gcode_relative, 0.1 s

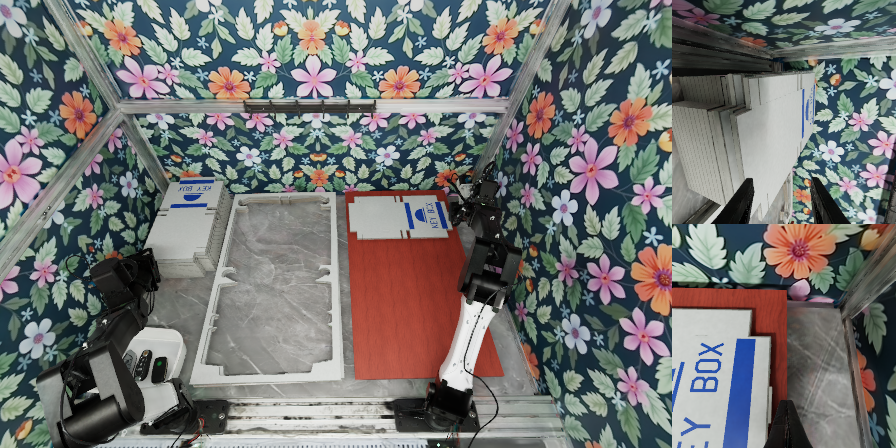R 603 -482 89, 71 0 -71, 2 -100 2, 0. L 363 452 172, 90 19 -39, 40 -2 92, 43. Camera -107 -62 916, 62 0 -79, -1 -100 0

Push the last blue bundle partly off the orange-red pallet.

T1 G91 G1 X0.1 Y0.1 Z-1.7
T2 G91 G1 X5.5 Y-11.8 Z3.1 A-0.4 B-0.1 C-2.3 S43.4
